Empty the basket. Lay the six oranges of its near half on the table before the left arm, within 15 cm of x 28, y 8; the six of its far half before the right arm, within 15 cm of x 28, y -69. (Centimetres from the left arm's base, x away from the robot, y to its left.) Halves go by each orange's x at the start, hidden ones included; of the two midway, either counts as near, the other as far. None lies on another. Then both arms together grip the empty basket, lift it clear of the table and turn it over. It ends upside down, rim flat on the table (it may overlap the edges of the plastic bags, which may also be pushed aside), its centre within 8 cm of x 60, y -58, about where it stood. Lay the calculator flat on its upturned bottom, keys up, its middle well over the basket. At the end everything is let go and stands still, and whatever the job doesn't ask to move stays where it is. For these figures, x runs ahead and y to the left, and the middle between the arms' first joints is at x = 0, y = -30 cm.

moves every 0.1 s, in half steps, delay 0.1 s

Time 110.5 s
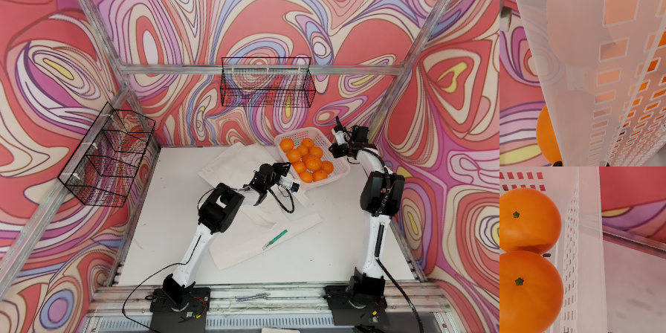C551 R603700441476568570595500532019 L547697411572511568488599497018

R499494502 L501486503505500498489
R499494502 L501484503505500498494
R499494502 L501486503503500497494
R498484504504500500490 L503462503509500493494
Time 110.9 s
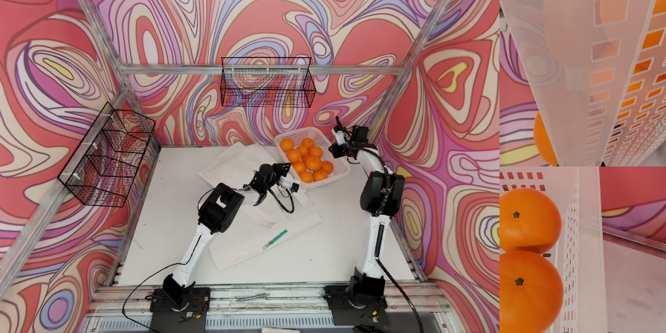C551 R603700441476568570595500532019 L547697411572511568488599497016

R500472506506500500490 L504440506515500491490
R500466506506498500490 L504428506515500489490
R500458506506498500490 L506414507518500488490
R500452506509498499490 L506410507518500488490
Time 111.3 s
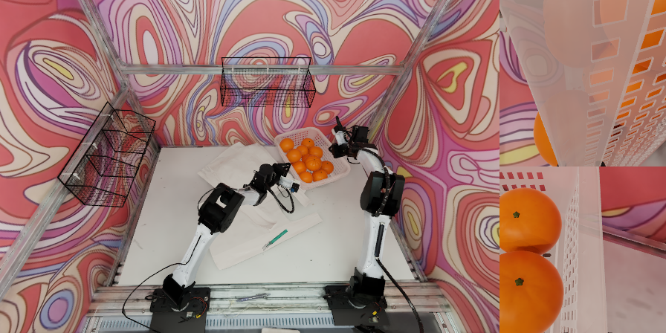C551 R603699441476568570595500532019 L547697411572511568488599497016

R499450508509498499490 L508404508518500488490
R500452511511500500490 L507406505518500488490
R499450513512500498490 L507406505518500488490
R500456511511500500490 L507408505517502490490
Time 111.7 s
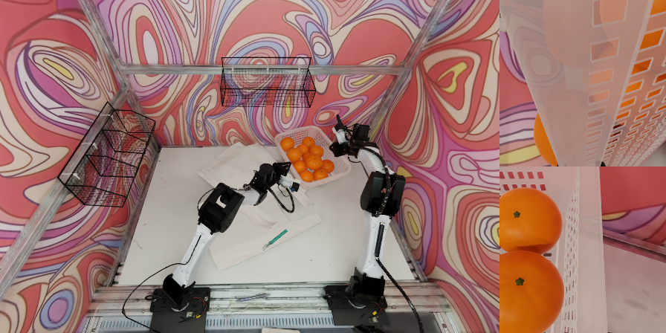C551 R603698441477568570595499532019 L547696412572510568489599498016

R502456512511500500490 L505410504515502489490
R502456512511500500490 L507410505515502489490
R500458511511500500490 L505410504515500489490
R500460511511500500490 L505412504515500489490
R500462511511500500490 L503416503515500489490
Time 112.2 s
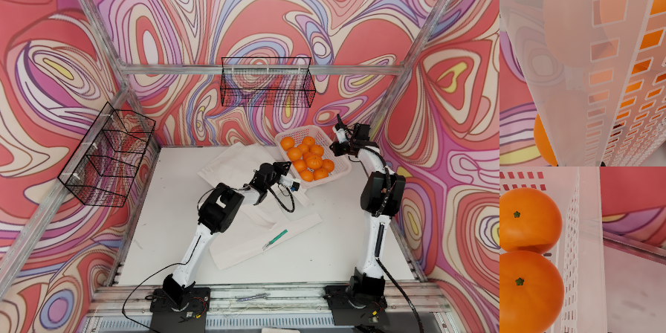C551 R603697441477567570595499532019 L547695412572510568488599498016

R501464509511500500490 L505420504515500489490
R503470508510500498490 L503428503514500488490
R503476508508500497490 L504436502513500486490
R501484507506500496490 L504444502512500488490
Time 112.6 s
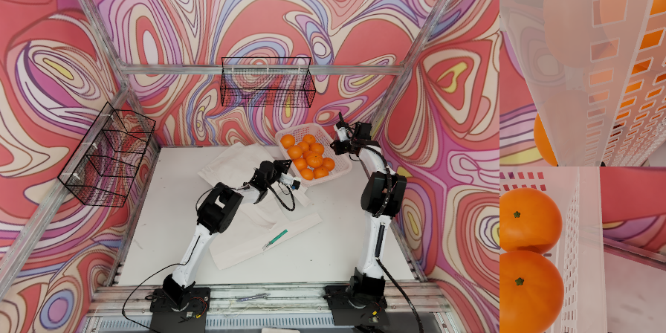C551 R603694441476566571595500532019 L547692412572509569487599500016

R501492507 L504450502510500487490
R501494507 L504454502510500487490
R501494507 L504454502509500489490
R501496507 L504456502509500489490
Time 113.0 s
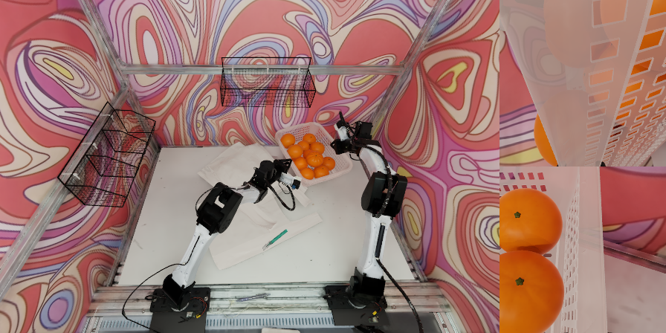C551 R603693441476565572595500532019 L547691412572509569488599500016

R501496507 L502458501511500489490
R501496507 L504458502511500489490
R501496507 L502458501511500489490
R509490504510504498490 L508458490514506488490
R519482501514508497490 L515458480514510488490
R527488487514512497490 L517462470515514489490
R532502475510516498490 L521474461515518491490
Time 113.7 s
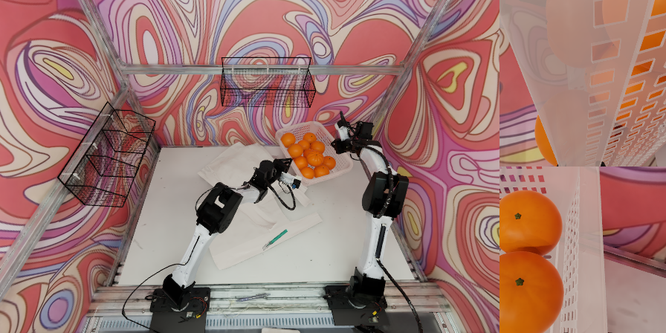C551 R604690441476562574595498532019 L547689412573506569490599502016

R536528461503522499490 L519494456509522495490
R535554452493526501490 L516518451504526500490
R534570445488534503490 L511538453498534506490
R530574443484540506490 L508548456495540511490
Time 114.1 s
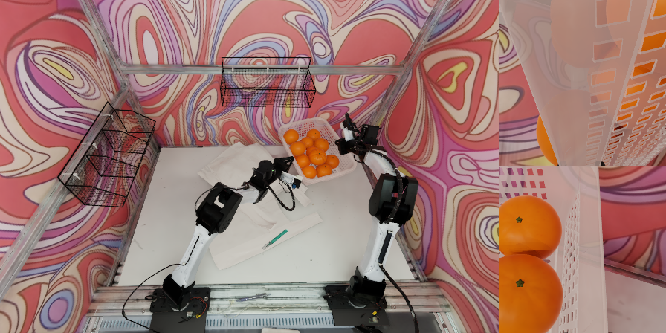C551 R606685437480555581596494527019 L548685410576500565493599508015

R524568438484546506490 L500546463495546511490
R518564436484548506490 L496548468495548513490
R509568438479540504490 L491542481498538510490
R501574440475528503490 L488534493497528507490
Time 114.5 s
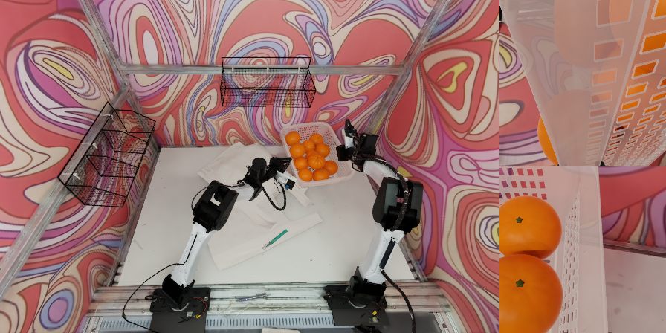C551 R606687429489555583599497514019 L545686410584501554494599509015

R507574453475520503490 L498536488497520507490
R511578459474516500490 L507548483494516508490
R513584464473512497490 L510556480494514510490
R512586466473510497490 L510558480494512510490
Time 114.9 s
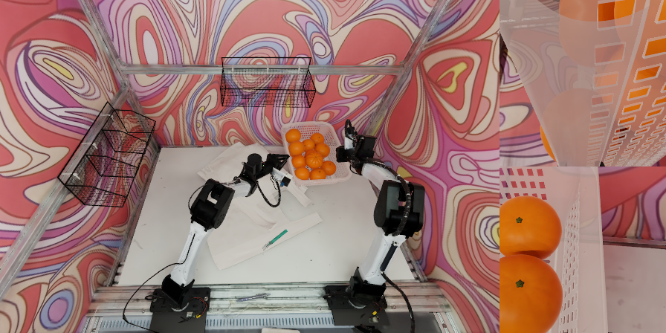C551 R605686426493554584600500508019 L543683411587499550495599511015

R512584466473510497490 L510558480494512510490
R512584466473510497490 L510558480494512510490
R513578469474510495490 L510556480494512508490
R511564474478508495490 L511548483497510507490
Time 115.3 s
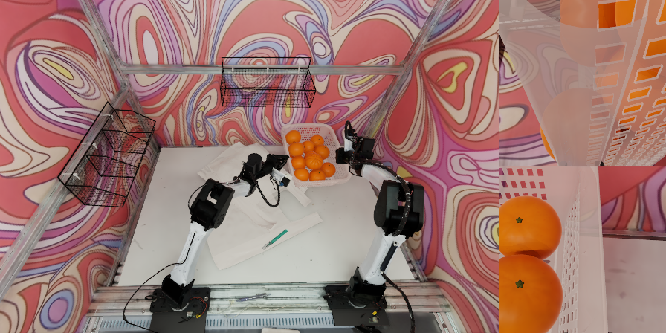C551 R605689425493556583600502507019 L543684411587501549494599509015

R511552479481506494490 L511540485500508506490
R509542484483504493490 L508530486502508505490
R506532490487502495490 L507522488504506506490
R504524495492500494490 L506516490505504504490
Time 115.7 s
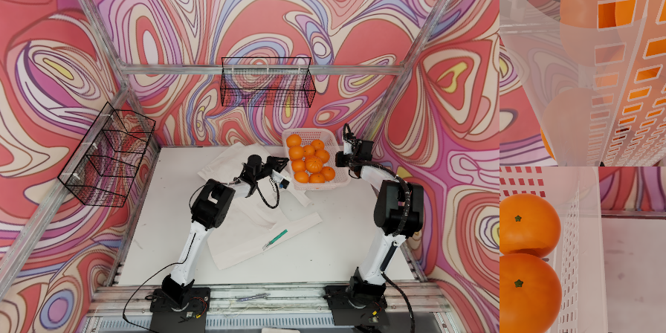C551 R606693422496561579600502504019 L543688410588503547494600505015

R503518499495500496490 L504512491507502505490
R502512501 L503508493507502505490
R504506502 L505502493506502502490
R504498502 L504498495
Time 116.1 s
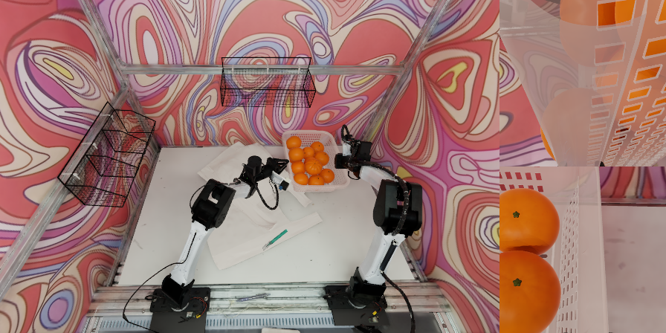C551 R606696421497564577600501503020 L543690410589504546492600506015

R505496504 L504498495
R503498503 L503498497
R503496503 L503498497
R503496503 L503498497
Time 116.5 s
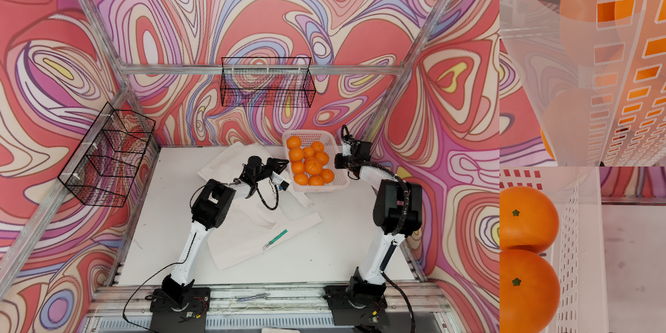C551 R606696422497564577600501503020 L544690410589504546492599507015

R503496503 L503498497
R503496503 L503498497
R503498503 L503498497
R503498503 L503498497
R502498501 L503498497
R502506505496482498490 L510492502502484496490
R500514511493464497490 L516488504500468494490
R503514523493454497490 L528494501499456491490
R506514526493450497490 L531498498496450490490
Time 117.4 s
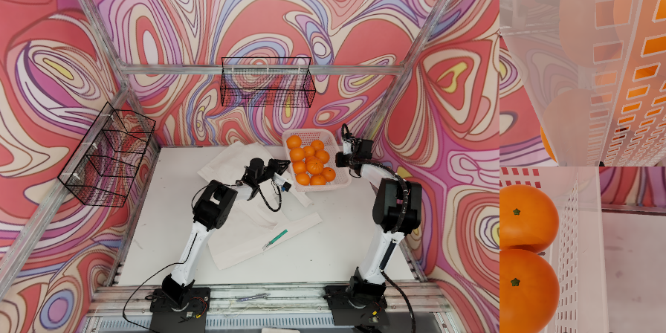C551 R607695424494564577600499509020 L546690408586502551492599509015

R504508526498458495490 L526498496497460486490
R500494530506468492490 L516492498501468481490
R499482523512484492490 L501492503505484483490
R497474523516496494490 L495490502506496485490
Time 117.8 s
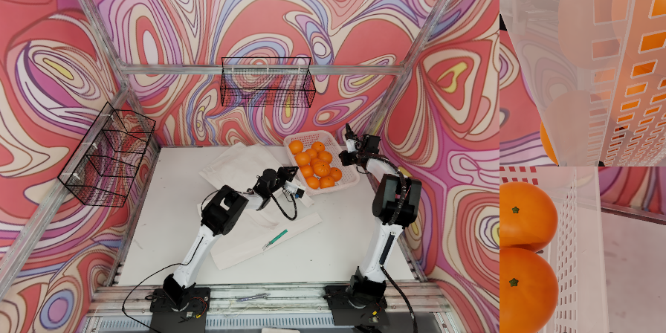C551 R612698429486567573597495523020 L554695404579502561493600506015

R496474514513506499490 L488490503504506491490
R497474507514516502490 L484492502500512496490
R496474494514526504490 L477492503499522497490
R496474483514536504490 L472494504499532497490
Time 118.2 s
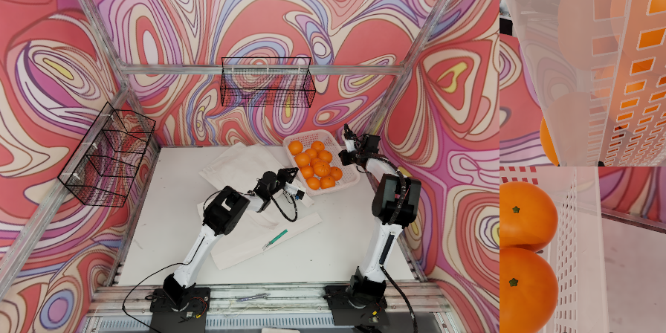C551 R612698429487565575597492523020 L554696403580500560495600507015

R492478473513540505490 L467496506496536498490
R492480466512542507490 L465498505496536498490
R485488463508532508490 L466494514497526497490
R479496463503522508490 L465488522499516497490
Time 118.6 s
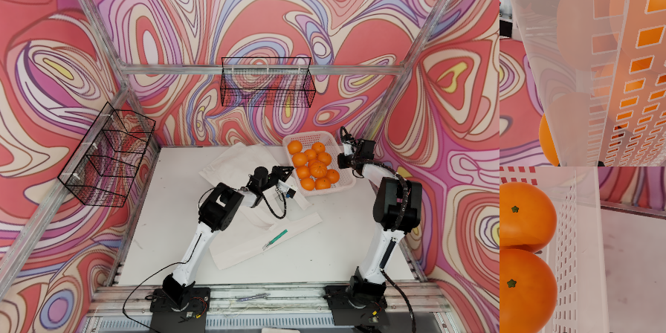C551 R610697423497564577599491511020 L549696405587500549496600509015

R486496477501516509490 L476488520497510497490
R489498485501512509490 L481488518497504497490
R491498490501510509490 L486488518
R493498491501508509490 L489488517
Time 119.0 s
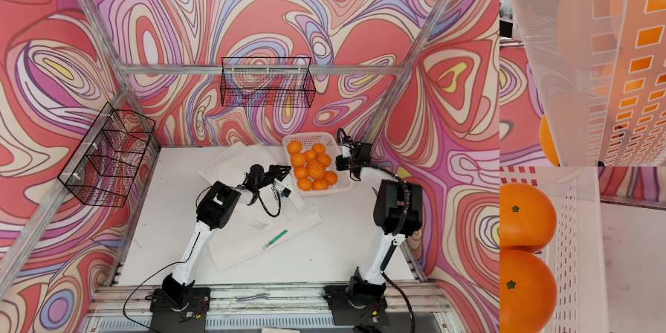C551 R608697421501564577599490507020 L546696405589499545496600509015

R493498491501508509490 L489488517
R493496491501508509490 L489488517
R493498491501508509490 L489488517
R493496491501508509490 L489488515
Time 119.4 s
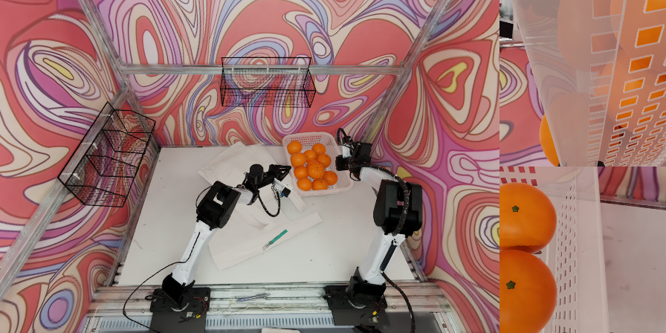C551 R608697421502564577599490506020 L546696406590499544496600509015

R494496489501506509490 L490488513
R495496491502506510490 L494488510
R497496492502504510490 L494490510
R497496492501504509490 L496490509
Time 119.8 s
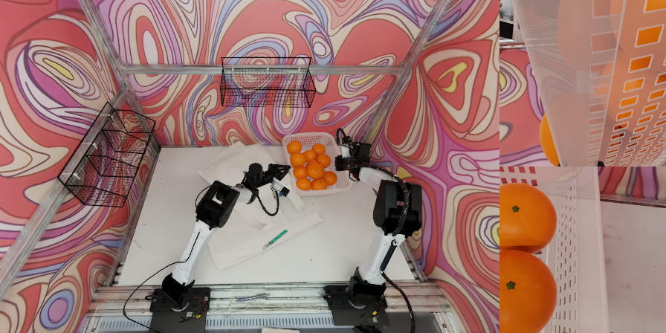C551 R608698420502564577599490505020 L546696406591499543496600509015

R497496492501504509490 L496490509
R497496492501504509490 L496490509
R498492490502510510490 L495490507498500499490
R500490489502514512490 L494492504497504503490
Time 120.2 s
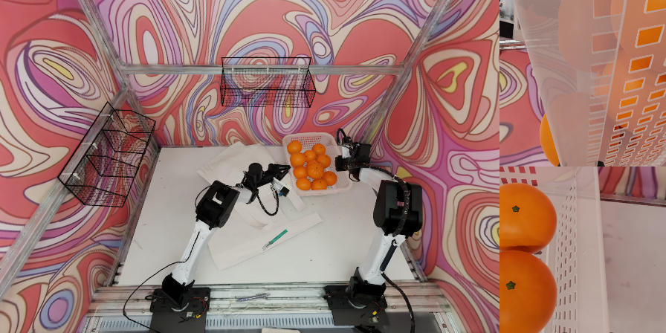C551 R608698420503564577600491504020 L546696406591499542497600509015

R498486488504518510490 L492494503497508503490
R496482490508520508490 L488496502497512503490
R494480484508522508490 L485496500497514501490
R493480482508524506490 L483498499497516501490
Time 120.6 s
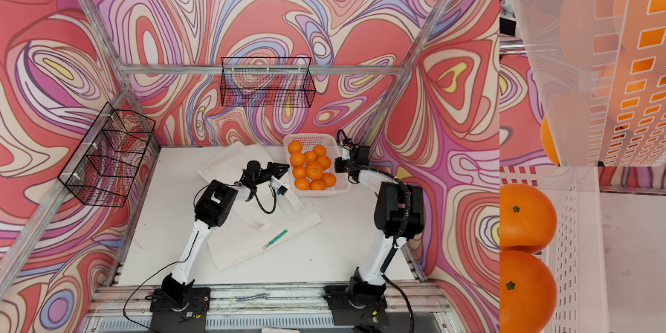C551 R607698417505565576600493499020 L545695407592500538497600508015

R489486480505518504490 L483496504500510500490
R484490480503510503490 L485494511
R491490490503506503490 L492496510
R493492495 L497498507
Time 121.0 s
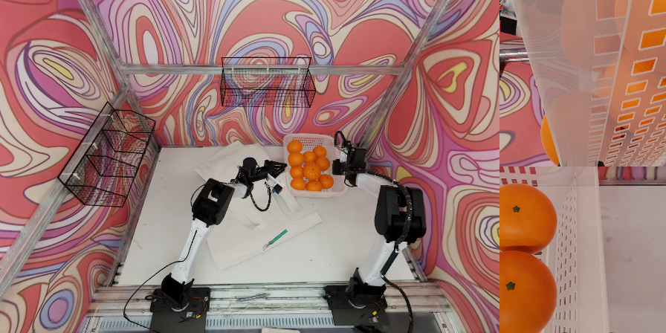C551 R605697413510564576599494492020 L542694407595500532497600509015

R494496500 L497500507
R494498500 L497500507
R496496500 L497500507
R496496500 L497500507
R496496500 L498500506
R496496500 L498500506
R496496500 L498500506
R496496500 L498500506
R496496498 L498502506
R496496498 L498502504
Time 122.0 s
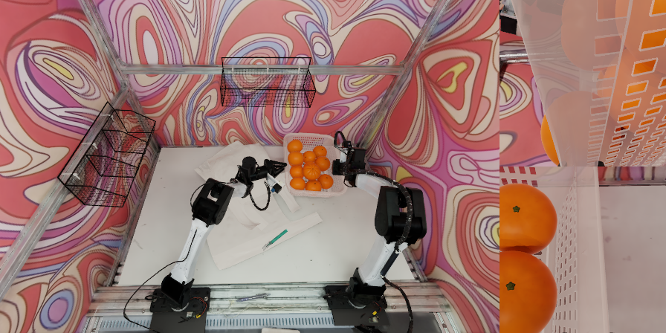C551 R605697413511563576599494491020 L541693408595500531497600509015

R498498499 L498502504
L498502504
L498502504
L498502504
R497498501 L499502502
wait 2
R497496501
R497496501
R497496501
hold
R497496501
R497498501
R494494493502508501490 L492504494500506500490
R493492486504518502490 L483504489500514500490
R483498469499524502490 L473502487500520500490
R474504459497526503490 L468502482499526502490
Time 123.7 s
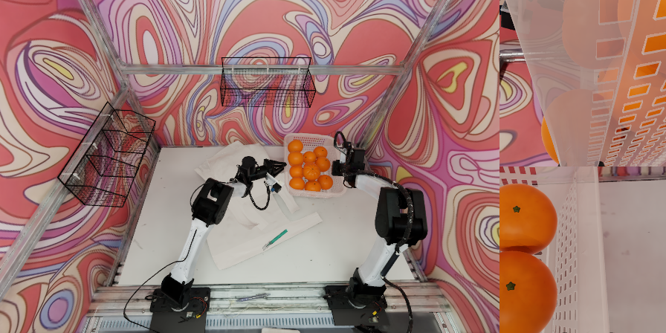C551 R604697411513564576599494487020 L540693408595499530498600508015

R471494460495522502490 L469494485497522503490
R474482465493518501490 L474484489494518504490
R481466473490510502490 L481464494494510504490
R485448479490504502490 L484446497494504504490
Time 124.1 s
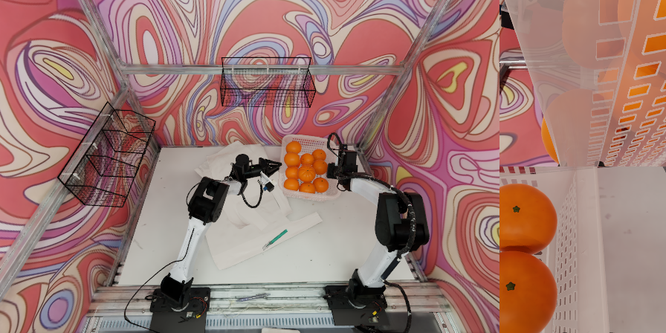C551 R599696405520566572598493479020 L535693407597499522500600505015

R478428480493502501490 L473416487501500503490
R466416477495502502490 L459396474511500500490
R438436463498502504490 L428412448515500500490
R417464450500504504490 L407434428517500501490
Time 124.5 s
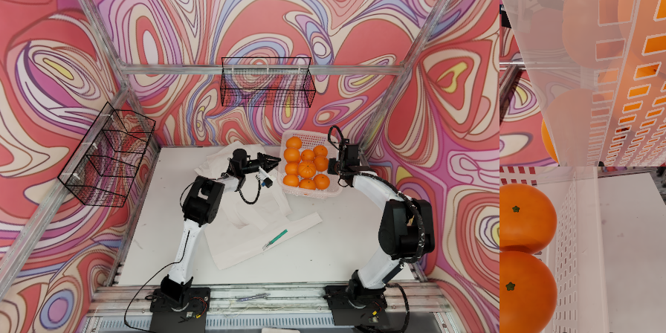C551 R596684403521566572597493478020 L532681405597498522501600506014

R402496439497502503490 L392470416513500501490
R400516434494504504490 L389492408510502502490
R402524433492504503490 L392502407507504503490
R405522432493504501490 L393504403507504505490
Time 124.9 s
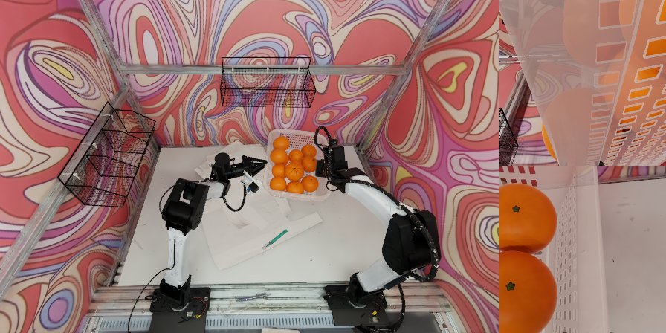C551 R578679394518565574598494482020 L515675395596497527501600508014

R402518444498502504490 L399508405509504504490
R399516455504500506490 L402514407509504504490
R417538471506498507490 L424542427509502504490
R431558484507496509490 L443568444507502505490
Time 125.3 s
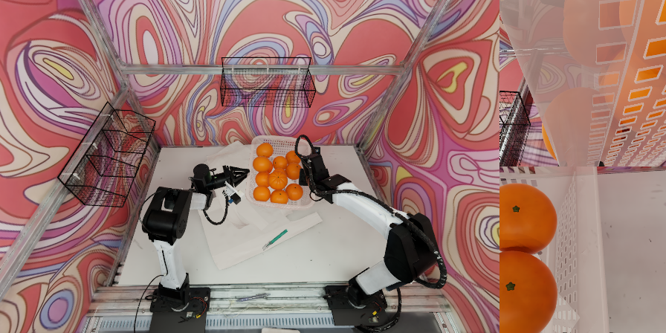C551 R560679386514564576599495486020 L497676383595497531500600510014

R458576496501496507490 L473584467502502505490
R473586502498494506490 L489594480
R487586499491496501490 L497598486490504504490
R493584491486496498490 L498598484482504506490
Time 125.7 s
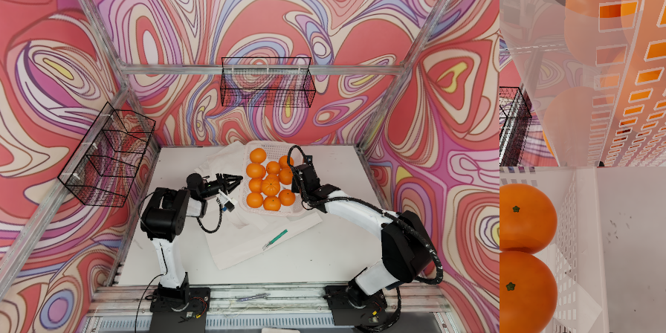C551 R555687384513561578599497487020 L492683380594496533500599513014

R493562491486494498490 L499574482482504506490
R492546492488494497490 L499560482485504505490
R492540492488494497490 L499554482485504505490
R492538492488494497490 L499554482485504505490
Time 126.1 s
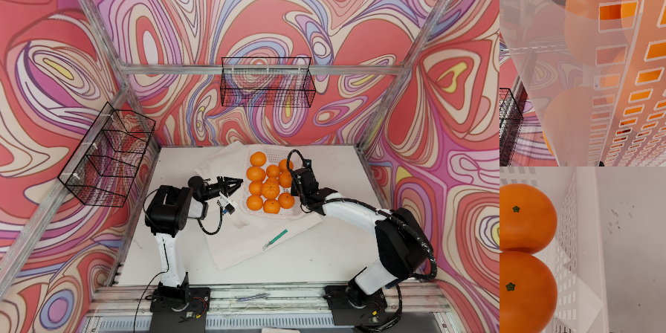C551 R555692383513562577599497486020 L492687380595497532499599512014

R492538492488494497490 L499554482485504505490
R492538492488494497490 L499554482485504505490
R494534493488494497490 L498550484487504505490
R493522495493494497490 L500538485490504504490
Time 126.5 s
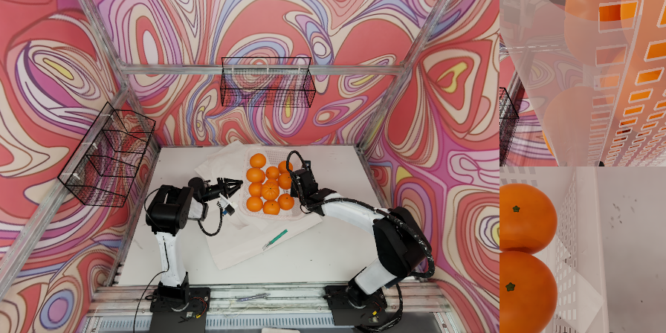C551 R555694383512563576599497486020 L491689380594497533499599510014

R496522494493496497490 L500536485490504504490
R496520494493496497490 L502536486490504504490
R499520493491496496490 L503534488488506503490
R499520493491496496490 L503534488488506503490
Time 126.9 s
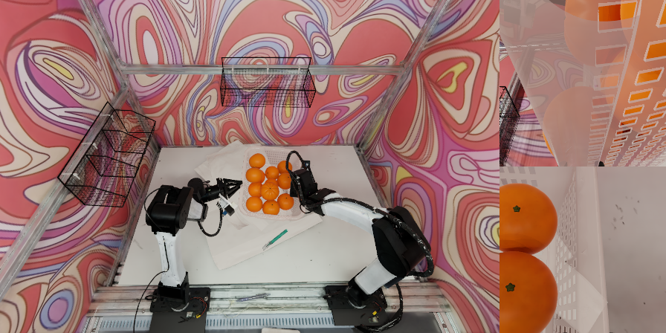C551 R554694384512563577599497487020 L491689380594497534499599511014

R499518493491496496490 L503532488488506503490
R499518491491496496490 L503532488488506503490
R502506494494500498540 L499510491496504500540
R506494496499504497540 L497488492503504499540
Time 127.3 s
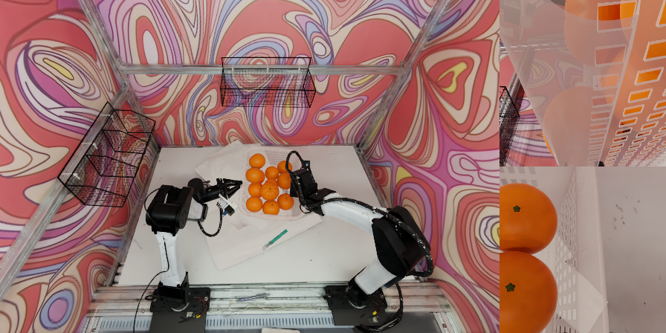C551 R555694383512564576599496488026 L491689380594497533499599512020

R501482487494498498540 L478498491486502496540
R494460482495494502534 L461500494474498495536
R491432475487482501527 L436500501444480494530
R483400473480470502510 L420492510419462492513
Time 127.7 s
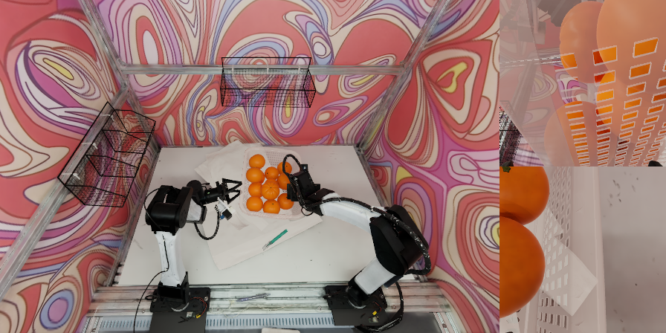C551 R556699379515570570599488492086 L489691375596498528498599512081

R480378491476454510500 L434464511408454492500
R481380503471440516500 L453452515405450493500
R499398513476444520500 L468462510403452494500
R505410515483450521500 L471482501398452496500
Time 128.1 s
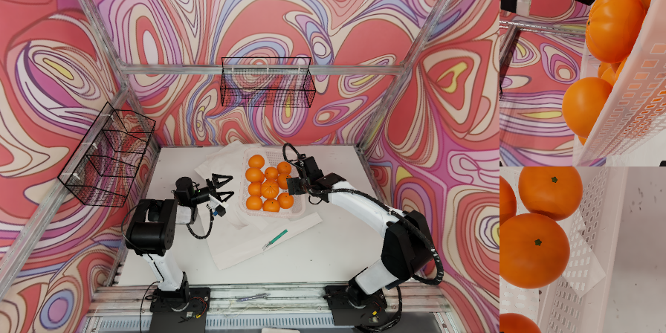C551 R554685379500579561598489515091 L481682374591506541500599485088

R502426516491462520500 L475494498394454499500
R500434520499472519500 L479492498395456501500
R500444520506488516500 L489496500393458507500
R503448523513502514500 L494506498390460510500
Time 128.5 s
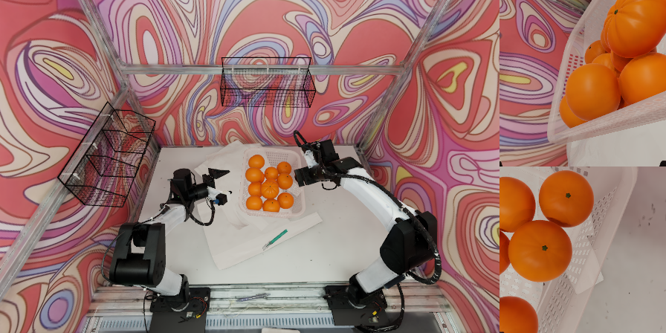C551 R557677382486583553595496532091 L480676374584524549504587451088

R500452522514508513500 L506512496386462517500
R498452521514508513500 L512514492384462523500
R498452521514508513500 L522520494384466529500
R498452521514508513500 L527524492386468534500
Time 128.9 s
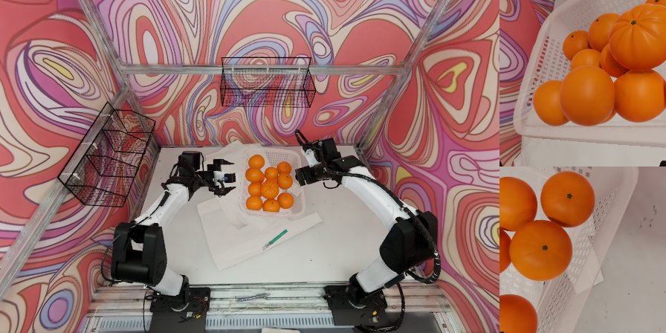C551 R557677382485584553594496533091 L485671377577548542505561421088

R498452521514508513500 L525522491398470537500
R498452521514508513500 L523516488410472538500
R499458519514506513500 L513508486430476533500
R499468513511506509500 L506500490445478529500
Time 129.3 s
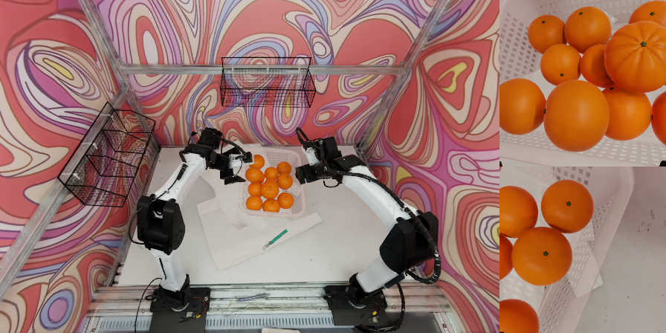C551 R557675384484582555595497532091 L495670384567570523502529404088

R499476508508502506500 L502490496465484520500
R498480504507500505500 L504480506481488514500
R497482501506500502500 L494484498487488510500
R500486500 L489488489487488510500
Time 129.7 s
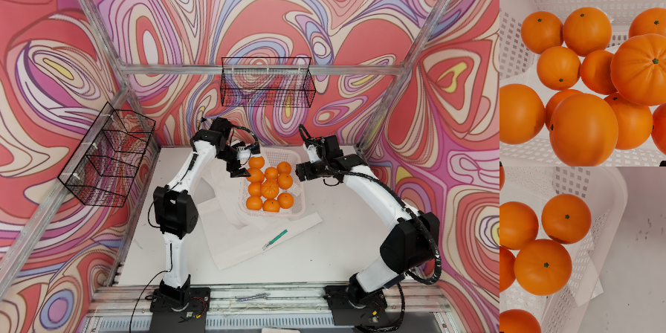C551 R557673385483580557595500530091 L499669388563576517502520402088

R500492500 L484496482485486509500
L485494485488486508500
L484496487488486508500
R501504498 L484496487488486508500
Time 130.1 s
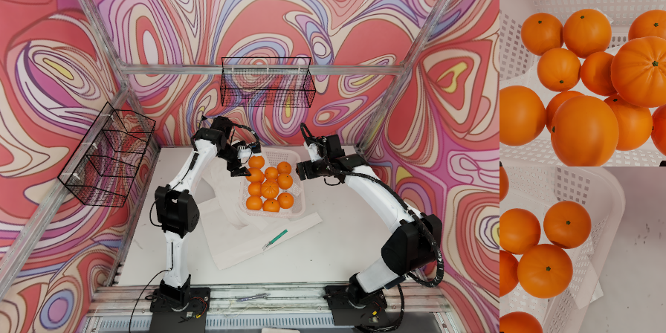C551 R557671385482579559596500530091 L499669388562577516502519402088

R501504498 L488494488491488507500
R501504498 L490492492494492504500
R501504498 L496492494497494503500
R501504498 L497492497
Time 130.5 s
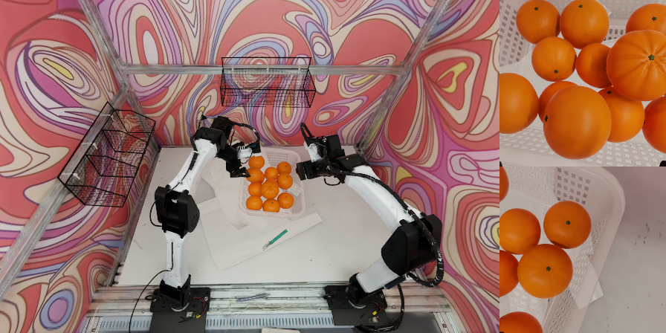C551 R557671385482579559596500530091 L498669386559579515506514401088

R499504497 L500492500
L500492500
L502492501
R503504499 L500494500
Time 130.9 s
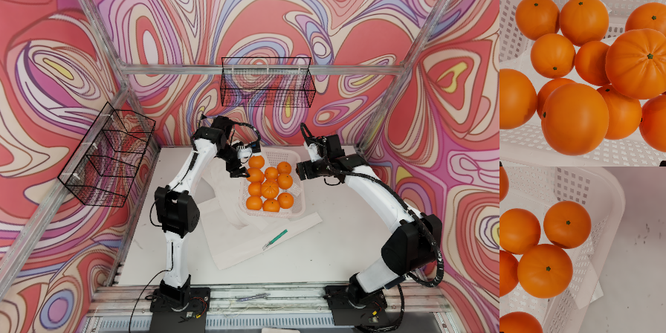C551 R557671385482579559596500530091 L498668386558580515507513401088

R501504498 L500496500
L502496501
L502496501
L500496500
L500496500
L500496500
L500496500
L500496500
L500496500
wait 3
